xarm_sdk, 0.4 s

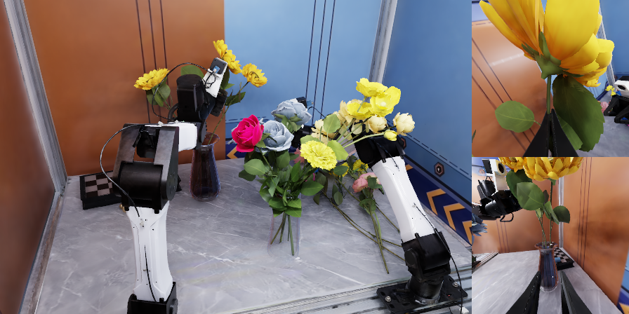R 532 -100 228, 19 96 21, 98 -18 -4, 29. L 491 81 398, 85 -49 19, -39 -83 -40, 3. Camera -512 271 721, 85 -21 -48, -24 -97 0
right.set_servo_cartesian([531.9, -99.8, 227.7, -12.0, -77.7, -88.9])
right.set_gripper_position(264)
left.set_servo_cartesian([490.7, 81.3, 398.5, -64.8, -63.7, -142.7])
left.set_gripper_position(28)

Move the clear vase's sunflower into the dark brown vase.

right.set_servo_cartesian([531.9, -99.8, 227.7, -11.4, -77.7, -89.5])
right.set_gripper_position(271)
left.set_servo_cartesian([490.7, 71.5, 356.6, -63.7, -60.2, -145.4])
left.set_gripper_position(0)
